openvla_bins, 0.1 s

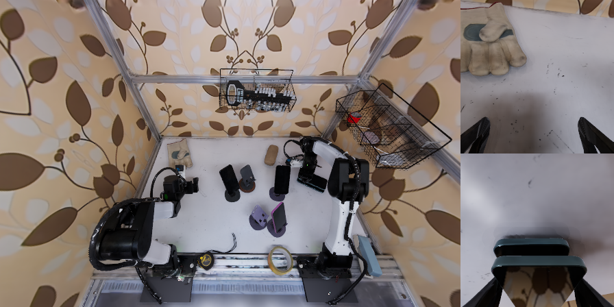R 421 123 889, 21 69 69, 51 -69 52, 71. L -221 138 846, 11 -30 95, 99 -4 -13, 93. Camera 802, 0 -64 -77

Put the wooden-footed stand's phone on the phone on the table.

128 127 128 128 128 128 82 128 128 128 128 128 128 255
